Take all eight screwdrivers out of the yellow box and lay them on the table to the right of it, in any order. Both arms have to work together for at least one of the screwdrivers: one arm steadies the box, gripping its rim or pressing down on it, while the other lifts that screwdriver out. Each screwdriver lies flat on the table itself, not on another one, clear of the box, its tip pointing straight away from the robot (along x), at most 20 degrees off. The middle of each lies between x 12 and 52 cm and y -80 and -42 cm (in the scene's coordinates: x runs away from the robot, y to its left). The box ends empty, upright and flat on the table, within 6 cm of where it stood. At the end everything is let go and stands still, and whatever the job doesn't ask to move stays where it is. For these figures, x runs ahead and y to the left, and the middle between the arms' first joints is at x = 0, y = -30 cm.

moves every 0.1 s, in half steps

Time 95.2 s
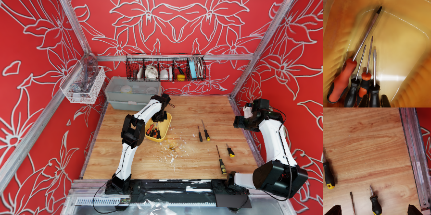C550 R620671357512591539597499474070 L493702386495599509600504509013

L501504498
hold
L502504501
L502504501
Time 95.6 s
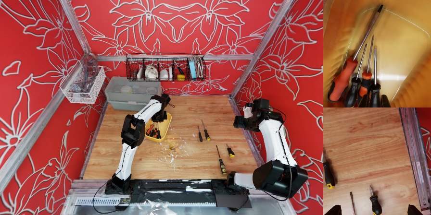C550 R620671357512591539597499474070 L493702386495599509600505509013

L503504503
L502504501
L502506501
L500508500
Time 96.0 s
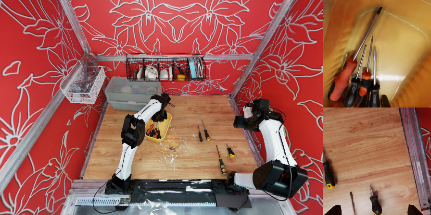C550 R620671357512591539597499474070 L493701386495599510600504509013

L501508498
L501508498
L501508498
L501508498
L501506498
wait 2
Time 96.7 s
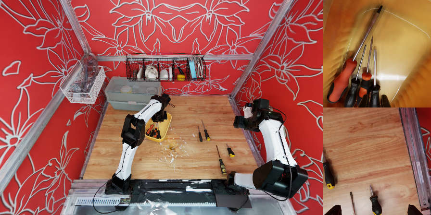C550 R620671357512591539597499474070 L493702386495599509600505509013

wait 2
L496528505500510494500
L492552506499518489500
L491552505499518489500
L496546507501514490500
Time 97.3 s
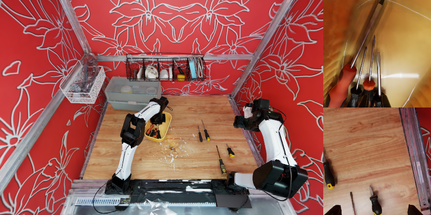C550 R620671357512591539597499474070 L491709385496600506600504504013

L508530515506510490500
L511526509506506492500
L507530504502504494500
L506530502501504496500
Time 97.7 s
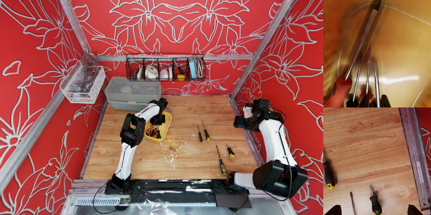C550 R620671357512591539597499474070 L492713387499600508600501501013

L504528501
L503532497
L501532496
L503530497
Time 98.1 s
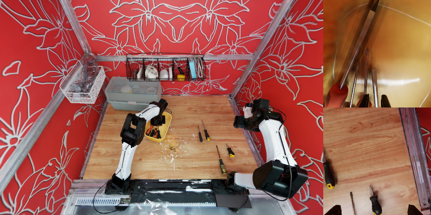C550 R620671357512591539597499474070 L492716388499600509600501501013

L503528497
L501528496
L502524494
L502518494
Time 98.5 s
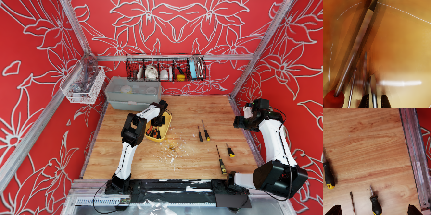C550 R620671357512591539597499474070 L492719388499600509600501501013

L502514494
L501512493
L501512493
L501508493
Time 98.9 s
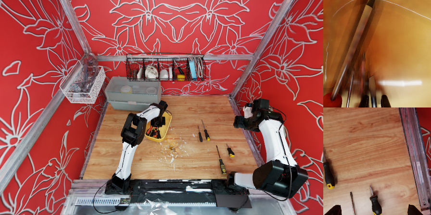C550 R620671357512591539597499474070 L492720387500600509600500500013

L500504497
L500504497
L498504499
L498504499500500500487
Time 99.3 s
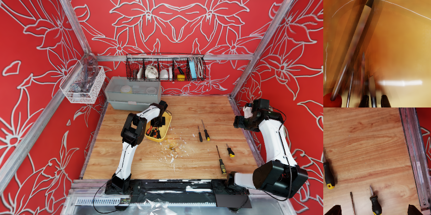C550 R620671357512591539597499474070 L492720388500600509600500500009

L498504499500500500487
L495504496
L495504496
L495504496
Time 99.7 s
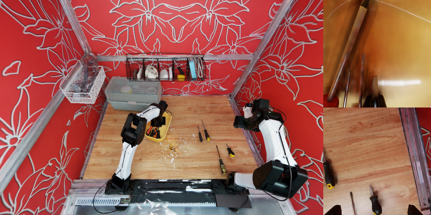C550 R620671357512591539597499474070 L493720388501600509600499499005

L495484496
L495464496
L494436498
L496406499
L497366503
L497338503
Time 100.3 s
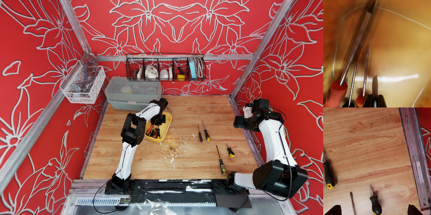C550 R620671357512591539597499474070 L493712388500600507600500499005

L496366499
L492406491
L488446480
L490458484
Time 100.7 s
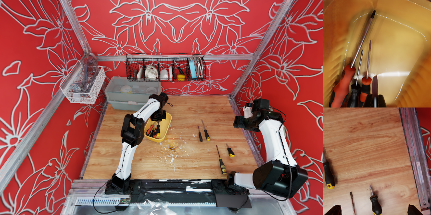C550 R620671357512591539597499474070 L493703388500600506600500499005

L495458493
L497456497507498498496
L499458502508498496496
L500462506508498496496
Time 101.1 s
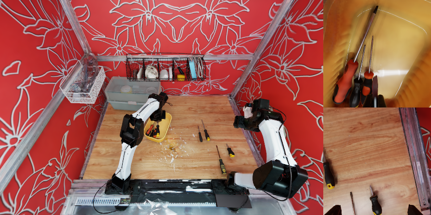C550 R620671357512591539597499474070 L492700387500600506600500499005

L502474507507498498496
L500492506
L499504502
L497506500
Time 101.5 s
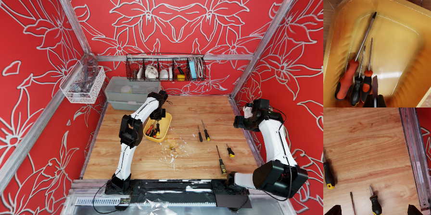C550 R620671357512591539597499474070 L492697387501600509600499500005

L497506500
L500506500
L500506500
L500506500
L500506500
L500506500
L500506500
L500506500
L500506500
L500506500
L500506500
L500506500
L500506500
L525506482500500497496
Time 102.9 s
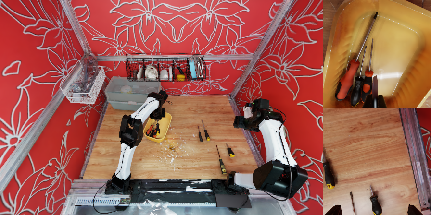C550 R620671357512591539597499474070 L492697388501600509600499500005

L551506467500500494496
L562502461498500493496
L577490455501500490496
L580484455503498487496
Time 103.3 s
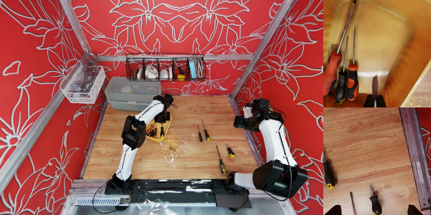C550 R620671357512591539597499474070 L501700382501600507600499499005

L575484454502496486496
L578480451503496484496
L581474453504496483496
L580472455504496483496
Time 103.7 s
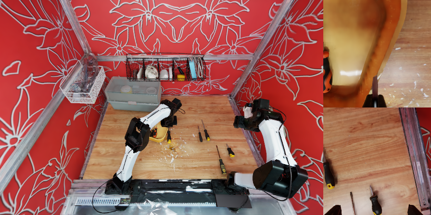C550 R620671357512591539597499474070 L513701374504600508600496499005

L581472453503496481496
L582474452501496483496
L580474452501496483496
L582474452501496483496
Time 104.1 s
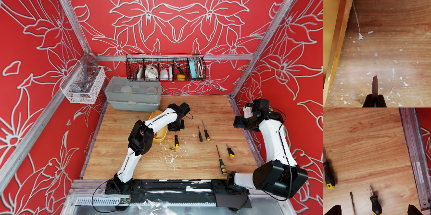C550 R620671357512591539597499474070 L523701367507599508600493499005

L585474454501496480496
L586476460501494480496
L589478460501494480496
L592482459500496482496
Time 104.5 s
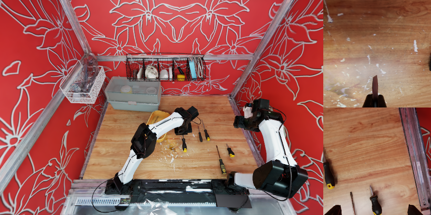C550 R620671357512591539597499474070 L536698359514598510599486499005

L589492457497496485496
L587502456496496486496
L587506453496496489496
L585504454496496489496
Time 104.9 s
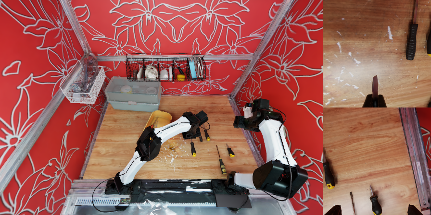C550 R620671357512591539597499474070 L549697351520598510598480500005

L585502454497496487496
L582504452496496489496
L577506455496496489496
L580516458496496489496
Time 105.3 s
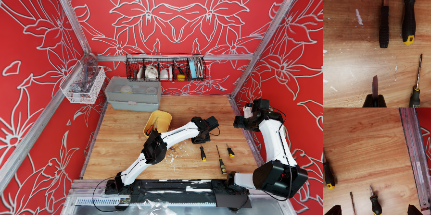C550 R620671357512591539597499474070 L562698344525596511597475500005

L577526458495498491496
L576530459496498492496
L570546467496498492496
L563560472498498490496
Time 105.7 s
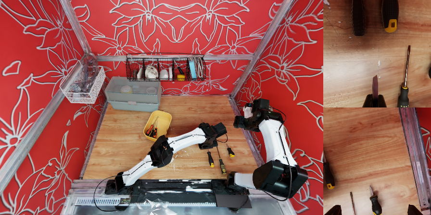C550 R620671357512591539597499474070 L573703338528595510596472500005

L558566481498496490496
L553574493499498489496
L545586499499498492496
L531576500498500493496
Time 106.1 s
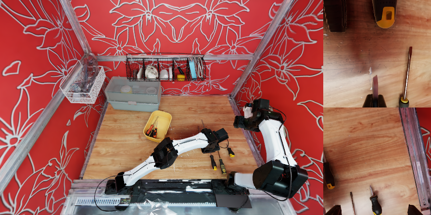C550 R620671357512591539597499474070 L578712336531595510595469501005

L523562501
L517542499
L517530499
L514526496
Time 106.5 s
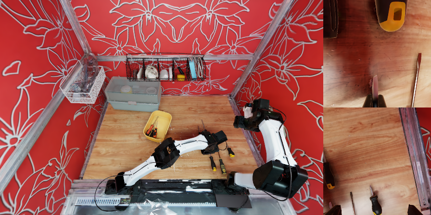C550 R620671357512591539597499474070 L580718337532594511595468502005

L511526496
L509524495498500499523
L507520495498500499523
L505522494497502500517
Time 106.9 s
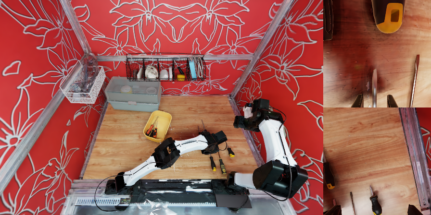C550 R620671357512591539597499474070 L580719337533594511594466502026

L504522493
L504522493
L502520494
L496478492
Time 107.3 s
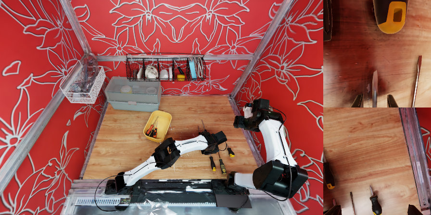C550 R620671357512591539597499474070 L580720337533594511594466502026

L491440492
L469406497497502503500
L451374506499504504500
L429378516499506504500
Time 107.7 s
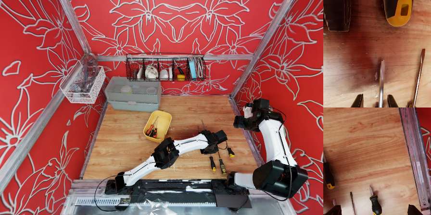C550 R620671357512591539597499474070 L577717336529595509596471502026

L420378530502508501500
L416392541504508501500
L410422545503508505500
L411448540502510507500
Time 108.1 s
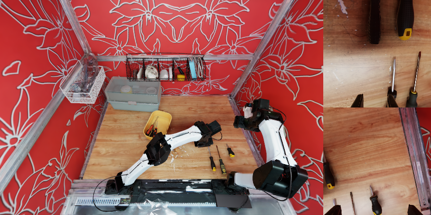C550 R620671357512591539597499474070 L565703342526596509596473501026

L409462536501510508500
L409462536501512508500
L414452540503512505500
L416450541505512504500
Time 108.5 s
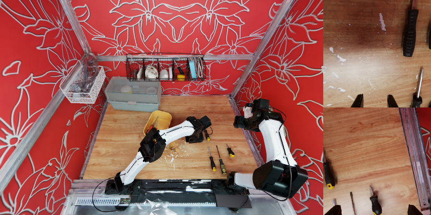C550 R620671357512591539597499474070 L551704349519598507598481499026

L414450540505512504500
L413454539503512505500
L414456537503514505500
L411458538503514505500
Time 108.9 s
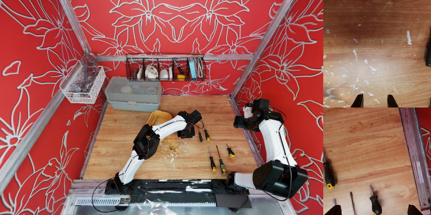C550 R620671357512591539597499474070 L538703356515599507599485496026

L411458538503514505500
L412458536503512505500
L412458536503512505500
L411460535504514508500
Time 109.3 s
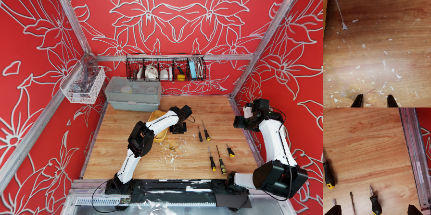C550 R620671357512591539597499474070 L526702363512599506599489494026

L409460533504514508500
L408462535504514508500
L405462535505512509500
L405462535507512511500
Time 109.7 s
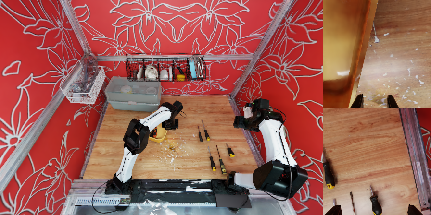C550 R620671357512591539597499474070 L513701370508600505599492491026

L405464535505512512500
L406464534505514512500
L413466532504512511500
L434464523506512508500
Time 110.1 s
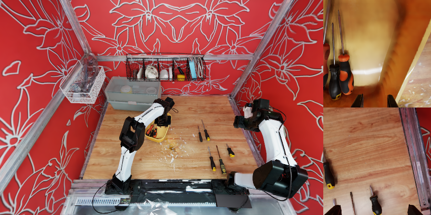C550 R620671357512591539597499474070 L500701376503600504599497488026

L446474517505510507500
L457480514506510505500
L460486511505508504500
L461490512505506504500
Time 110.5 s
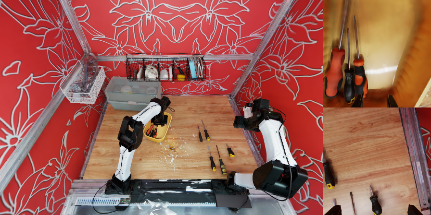C550 R620671357512591539597499474070 L495702378501600504599500485026

L467486511506506502500
L474484512507506504500
L475486511506506502500
L475486511506504502500
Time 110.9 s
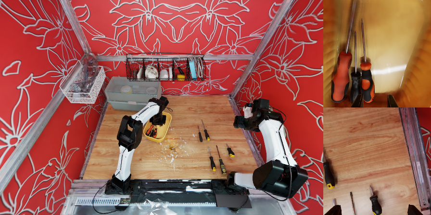C550 R620671357512591539597499474070 L492703380500600504599501483026

L474488509506502502500
L475488508506502502500
L481484505506502502500
L486480504506502502500
